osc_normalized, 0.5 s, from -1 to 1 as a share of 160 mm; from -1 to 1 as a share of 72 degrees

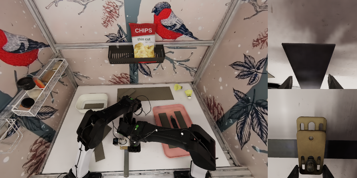R 158 29 66, 3 15 -99, 100 0 3, 32. L 253 63 63, -26 9 -96, 1 -100 -10, 49. Camera -62 18 811, 68 -1 -73, -2 -100 -1

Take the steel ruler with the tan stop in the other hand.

[-0.004, -0.009, 0.001, 0.000, 0.000, 0.000, 0.60, 0.039, 0.019, 0.171, -0.003, -0.007, -0.008, -0.31]
